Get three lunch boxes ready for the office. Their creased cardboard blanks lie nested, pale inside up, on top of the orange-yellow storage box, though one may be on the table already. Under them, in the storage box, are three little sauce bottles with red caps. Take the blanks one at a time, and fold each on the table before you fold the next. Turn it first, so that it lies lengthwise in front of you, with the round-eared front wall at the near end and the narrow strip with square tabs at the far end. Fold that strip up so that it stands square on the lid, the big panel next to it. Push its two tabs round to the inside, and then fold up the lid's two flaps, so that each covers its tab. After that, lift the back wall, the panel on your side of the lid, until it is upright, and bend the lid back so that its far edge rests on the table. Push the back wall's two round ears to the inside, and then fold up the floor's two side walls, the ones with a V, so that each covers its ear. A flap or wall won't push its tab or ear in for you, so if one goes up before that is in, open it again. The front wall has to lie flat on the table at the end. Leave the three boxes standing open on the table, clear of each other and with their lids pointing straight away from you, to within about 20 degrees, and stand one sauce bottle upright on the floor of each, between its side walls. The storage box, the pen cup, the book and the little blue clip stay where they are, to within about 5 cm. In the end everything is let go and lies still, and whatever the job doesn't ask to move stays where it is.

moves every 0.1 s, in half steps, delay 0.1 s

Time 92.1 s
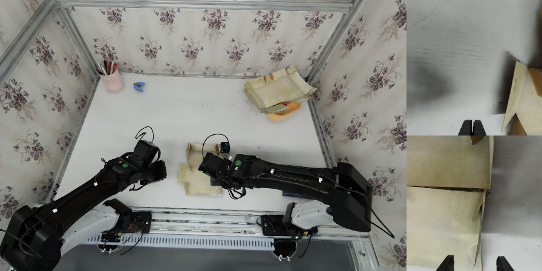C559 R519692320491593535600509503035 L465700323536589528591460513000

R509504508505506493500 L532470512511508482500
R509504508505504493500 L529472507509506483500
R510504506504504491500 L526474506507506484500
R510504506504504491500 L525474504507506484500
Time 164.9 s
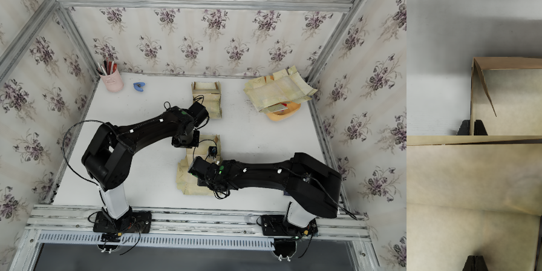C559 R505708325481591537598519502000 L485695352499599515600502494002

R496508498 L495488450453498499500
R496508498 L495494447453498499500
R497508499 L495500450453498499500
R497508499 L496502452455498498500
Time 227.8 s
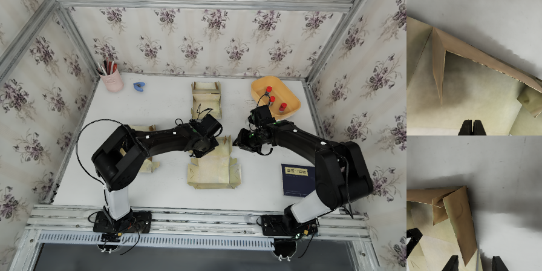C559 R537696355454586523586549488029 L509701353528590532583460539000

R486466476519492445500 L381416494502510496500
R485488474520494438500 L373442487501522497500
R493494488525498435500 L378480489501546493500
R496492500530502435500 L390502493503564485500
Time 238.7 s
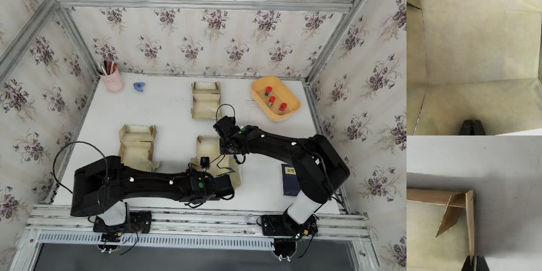C559 R530703355499592538600499503002 L507702308517592535599484497000

L513528495501498493500
L512528498501498493500
L512518500
L510508501
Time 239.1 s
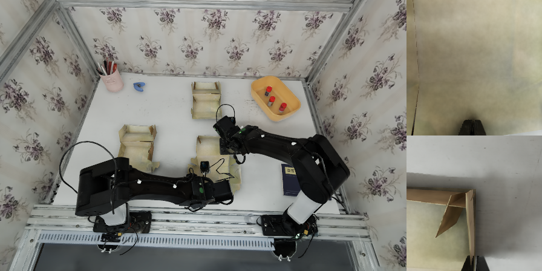C559 R530703355499592538600499503002 L507707307517592535598482497000

L509480508
L509460511
L508456555
L510454598
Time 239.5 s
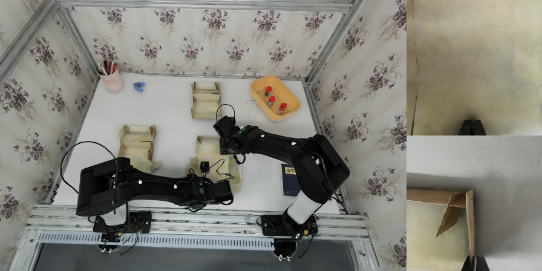C559 R530703355499592538600499503002 L507707307517592535598482497000

L508478603
L509504576499508498500
L512524530497514499500
L518528508497514499500
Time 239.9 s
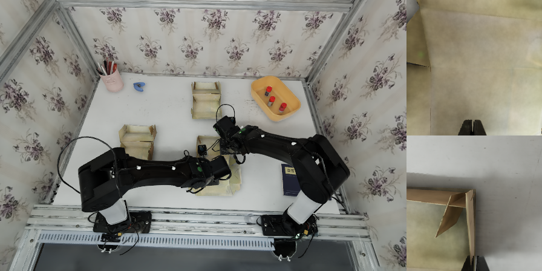C559 R530703355499592538600499503002 L506705322516591537598482502000

L518522504497510495500
L514522504498508497500
L510516501498506497500
L508512502498504497500
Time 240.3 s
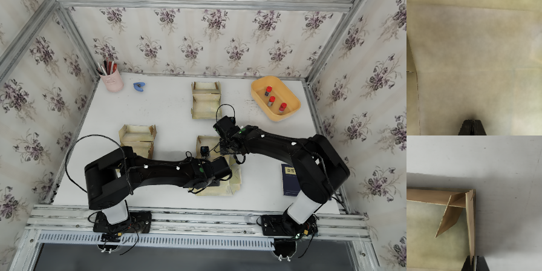C559 R530703355499592538600499503002 L508708323517592536598482499000

L508512502498504497500
L508512502498504497500
L508512502498504497500
L508512502498504497500
R499492503497500499500 L508512502498504497500
R499486503493498499500 L508512502498504497500
R499476503488498500500 L508512502498504497500
R500472500482498501500 L508512502498504497500
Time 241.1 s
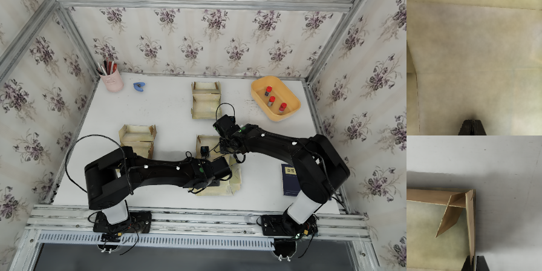C559 R530701355499593537600499504002 L508708323517591537598482499000

R501472493475500500500 L507514501496504498500
R504474486469502499500 L506514499496504498500
R503482477464502497500 L505514497495506499500
R506490469460502498500 L506516494492506498500
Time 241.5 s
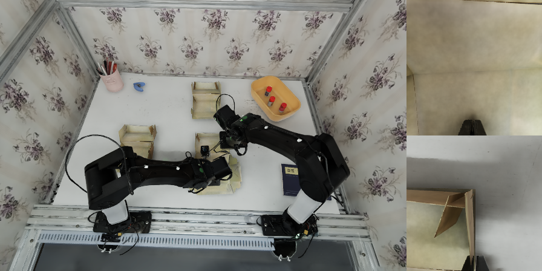C559 R529695355498596528600501506002 L508707324518590539598481499000

R507498459455502498500 L505516493492506498500
R507502452451502498500 L505516493492506498500
R505508449448502497500 L503516494493506499500
R506514446448502497500 L503516494493506499500
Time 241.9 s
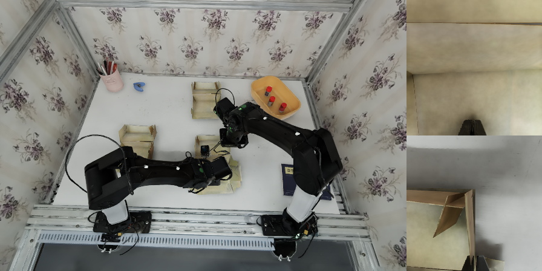C559 R529692351498600508600501505002 L508707324518590539598481499000

R507520448450502496500 L503516494493506499500
R507522448450500496500 L503516494492506498500
R506524453452500497500 L505516493492506498500
R504524459453498499500 L503516494490504499500
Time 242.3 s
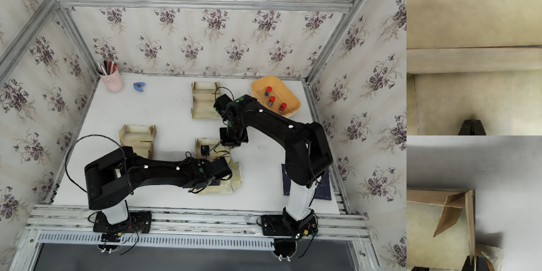C559 R530693349499600494600501503002 L508707324518590539598481498000

R503520461462500498500 L503516494491504500500
R502518462469500499500 L503516494493504499500
R502514462474500499500 L503514494493504499500
R503512464478500498500 L501514495493504499500
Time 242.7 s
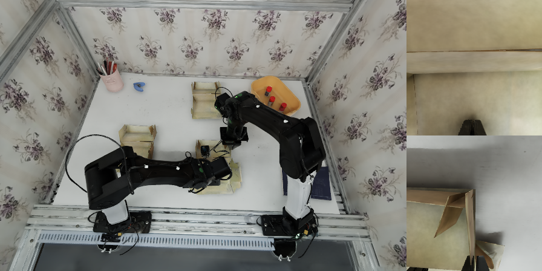C559 R530694349499599486600502503002 L508708324518590539598481498000

R502512467478500498500 L501514495493504499500
R502512467478500498500 L501514495493504499500
R502512471481500499500 L501514495494504501500
R500508479486502499500 L501512495494504501500
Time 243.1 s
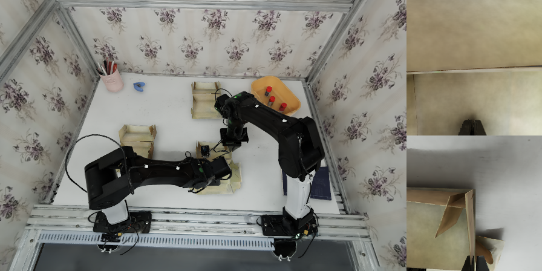C559 R530695347499598481600501504002 L508708324519591538598480498000

R499506489493502499500 L501512495496504500500
R500504491 L501512495496504500500
R500504491 L501512495496502500500
R500504491 L501512495
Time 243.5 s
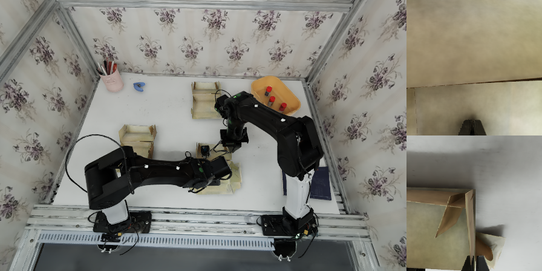C559 R531695346499598478600501503002 L508708324519591538598481498000

R500504491 L507484501
R500504491 L512454505
R501504493 L500422504
R503502501 L490394506
R505502501 L452398500492488482500
R505504501502496496500 L425408497487474461500
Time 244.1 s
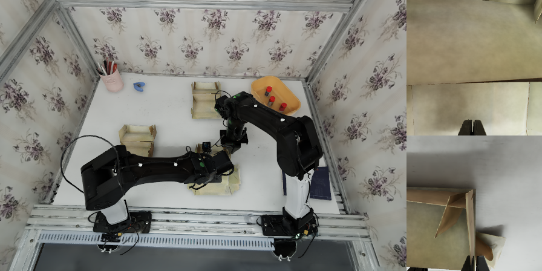C559 R530695345498597475600503501002 L509700324520592535598480498000

R505502501502496496500 L406428492479464447500
R505502501 L406442489475458440500
R505502501 L428452518478464441500
R505502501 L437458547482470444500
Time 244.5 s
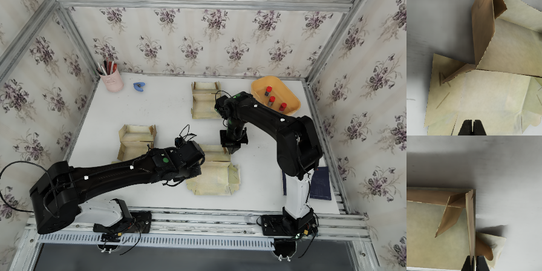C559 R530695345498597475600502501002 L492691324533589531590460519000

R505502501 L459486578491482459500
R504502502 L480510590497498474500
R504502502 L517524555504510484500
L542528522508514486500
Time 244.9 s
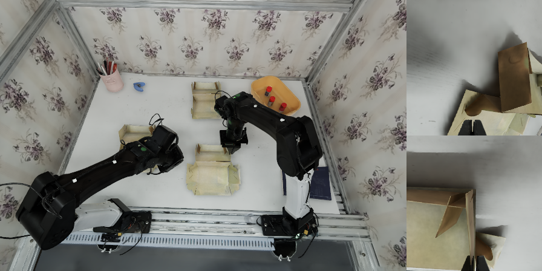C559 R530695344498597475600502502002 L481693335541586529577450539000

L548508503514512488500
L543498503514508488500
L531486510512502489500
L520482514511500491500
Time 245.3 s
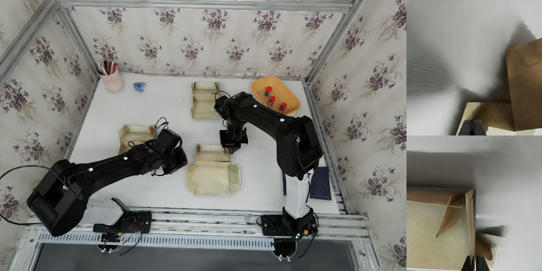C559 R530695344498597476600502502002 L485699335545585527579448534000

L514480513509498492500
L513482511508500493500
L512484509506500494500
L511484507506500494500
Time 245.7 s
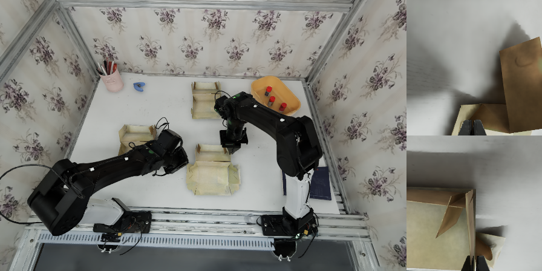C559 R530695344498597476600502502002 L486699335546584529578446533000

L508484507504498495500
L506486506
L506488506
L503488505
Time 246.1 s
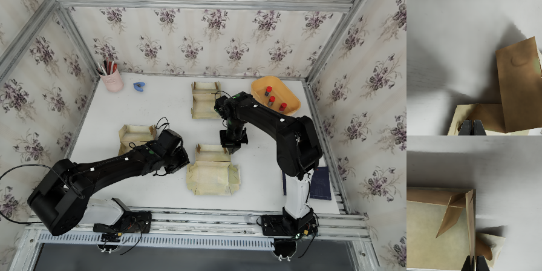C559 R530695344498597476600502502002 L487698335547583529577445533000

L503488505
L503490505
L502494503
L502496503
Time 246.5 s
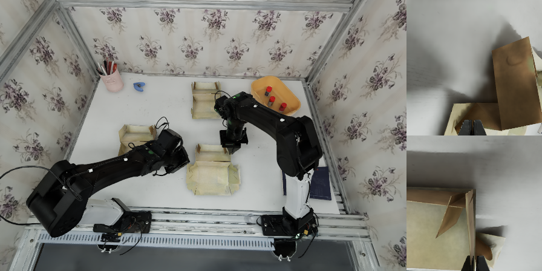C559 R530695344498597476600502502002 L487697336548583530576444532000

L502496503
hold
hold
hold
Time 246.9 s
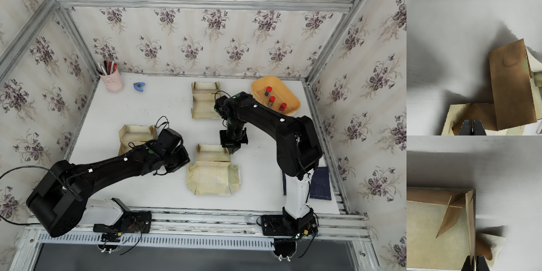C559 R530695344498597476600502502002 L487697336548582531576444532000

hold
L503520489500502500500
L508540477500504500500
L515544466
L516546459
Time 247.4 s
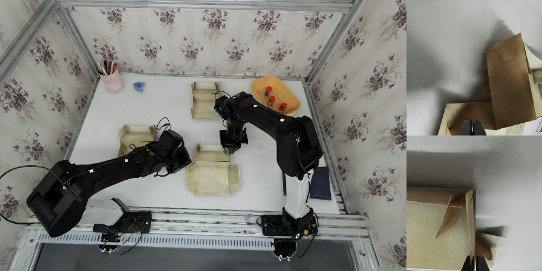C559 R530695344498597476600502502002 L489698335549581531576443530000

L522532467
L524526470
L526526476497494502500
L527524482496494505500
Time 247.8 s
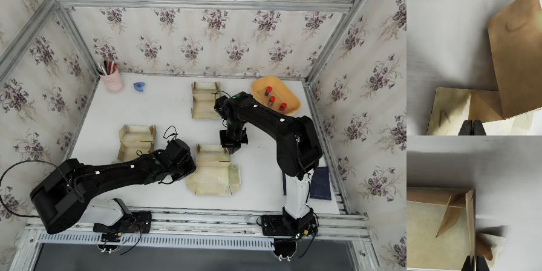C559 R530695344498597475600502502002 L494701329550581530577442528000

L522522490496494505500
L519514501499494503500
L511506507
L506506506
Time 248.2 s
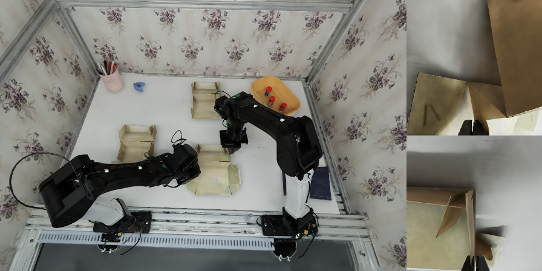C559 R530695344498597475600502502002 L498703326549582529577444529000

L492492498
L481480490
L487458485503510521500
L494446478508520542500
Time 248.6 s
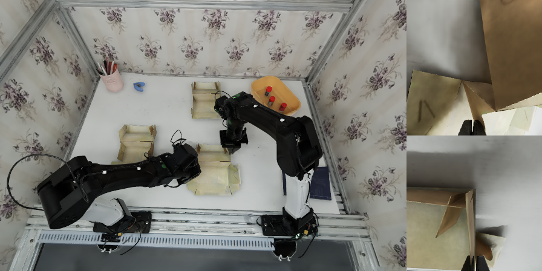C559 R530695344498597475600502502002 L498700327549581531577443529000

R501502502502500499527 L512462477513532559500
R501502502502500499527 L511492475517538571500
R498498504501500502516 L505558481517536578500
R492492507503500505500 L506598487519536574500
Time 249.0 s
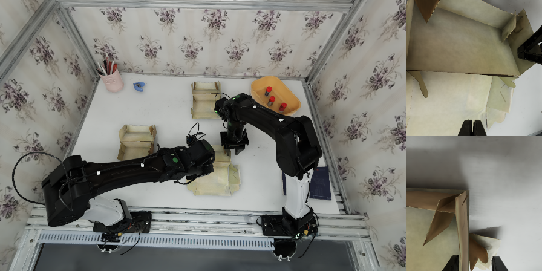C559 R531697344501597475600499503027 L508689324540586533588454511000

R491490508504500507500 L494602497515524554500
R491490508503500505500 L484588504510514534500
R490490506503500505500 L481558511507506517500
R492490507503500505500 L483548510506504510500
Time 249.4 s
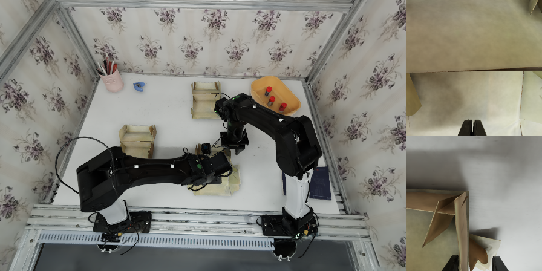C559 R531697344501597475600499503027 L510702322523591533597476497000

R493492504 L481546506503502510500
R495494503 L480544505501502511500
R498468508 L481538504501502511500
R498444513 L479532503501502511500
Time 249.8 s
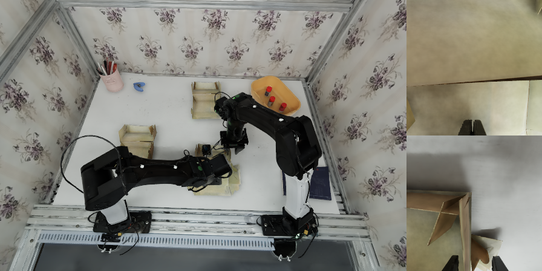C559 R531696345500597476600500503027 L511705323524591535597476496000

R512418514510512513495 L478528501500500512500
R531410503516524523495 L475528500500500512500
R561452477534550547492 L475526500500500512500
R574490465553570569492 L475526500500500512500
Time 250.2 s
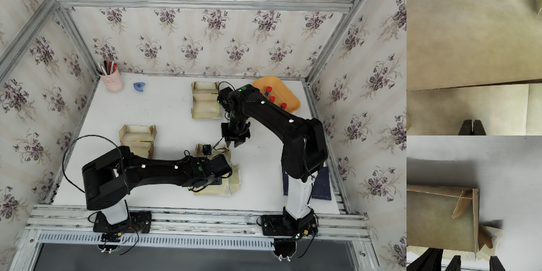C559 R531686347490598484600509498022 L511706323524590535597476496000

R552540461562576577492 L477524499500502512500
R508560491572572581492 L484516500499500507500
R462552526558548561494 L487510501
R446532542540530542495 L487510501
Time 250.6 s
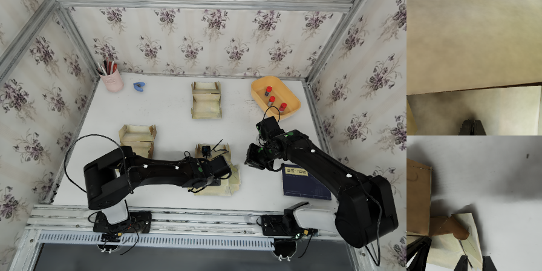C559 R545696331462592514586540469010 L510708323522591535597478495000

R449496559529516527495 L488510500
R462486547523510519495 L487510501
R484492528513508511500 L488510500
R492500514508504507500 L487510501
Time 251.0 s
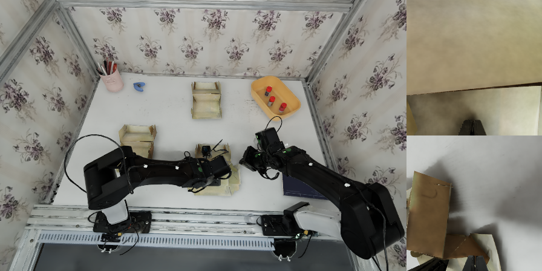C559 R539698336453584529578554468000 L510708323522591535597478495000

R495504507505504504500 L488510500
R498506504 L488510500
R491522492 L487510501
R484536479 L487510501
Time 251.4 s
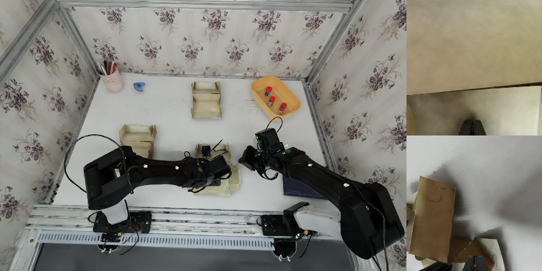C559 R538698337452582531576556468000 L510708323522591535597478495000

R477536472 L488510500
R476522474 L488510500
R472508484505504501500 L487510501
R471502486505506501500 L487510501
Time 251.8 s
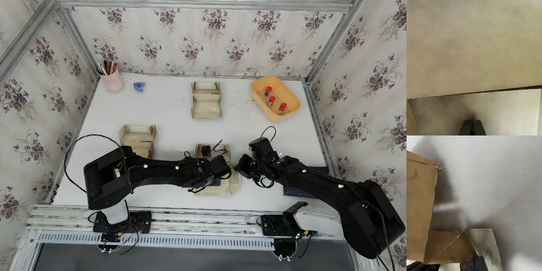C559 R534704330451583528577556469000 L510708323522591535597478495000

R467498491505506501500 L488510500
R466496496505508501500 L488510500
R468496504504508502500 L488510500
R473500509503508501500 L487510501
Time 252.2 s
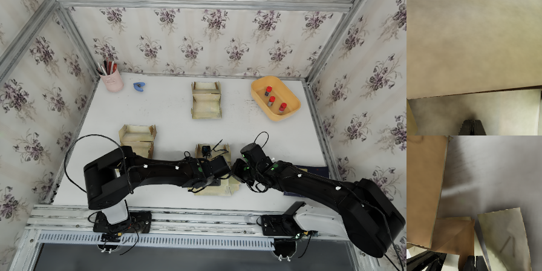C559 R528705327450582528577557471000 L510708323522591535597478495000

R483498514502508499500 L488510500
R489492518504508500500 L488510500
R505472513507506501500 L488510500
R520458507507504501500 L487510501
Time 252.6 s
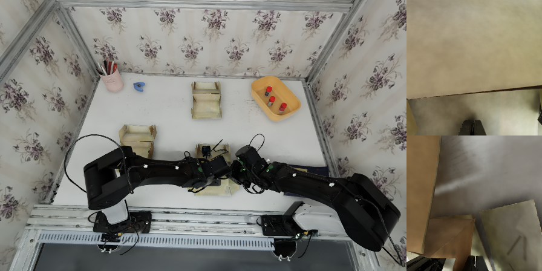C559 R526706326451583528576556468000 L510708323522591535597478495000

R553432500509502500500 L487510501
R583418496507498496500 L488510500
R608430492512482481500 L488510500
R616450478517462470500 L487510501
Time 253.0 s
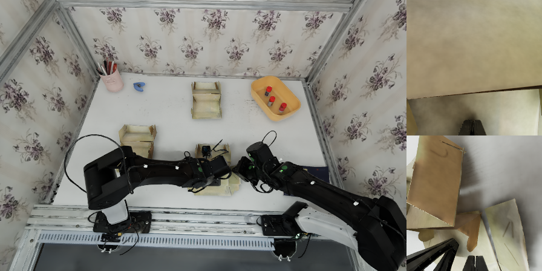C559 R533695328450579536574561470000 L510708323522591535597478495000

R585500468512456465500 L487510501
R552532466508456470500 L488510500
R515542471503466480500 L488510500
R504544479499478487500 L488510500
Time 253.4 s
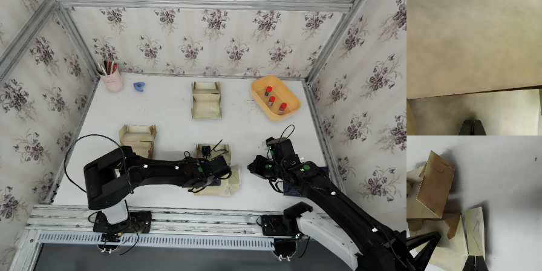C559 R545692327454581537583554486000 L510708323522591535597478495000

R503528489499488494500 L488510500
R500510500501494497500 L488510500
R499500503504496500500 L487510501
R499496503 L488510500
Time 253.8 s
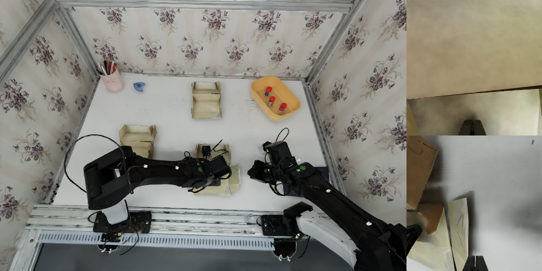C559 R546697325456584531586549489000 L510708323522591535597478495000

L487510501
L488510500
L488510500
L487510501
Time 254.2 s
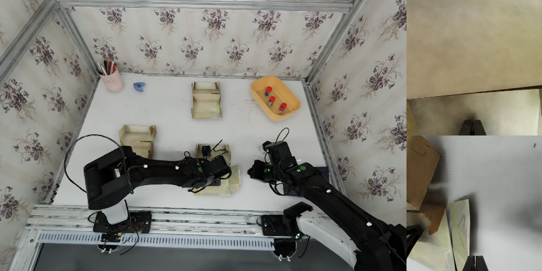C559 R546697325455583532586550491000 L510708323522591535597478495000

L487510501
L488510500
L487510501
R493524504 L488510500
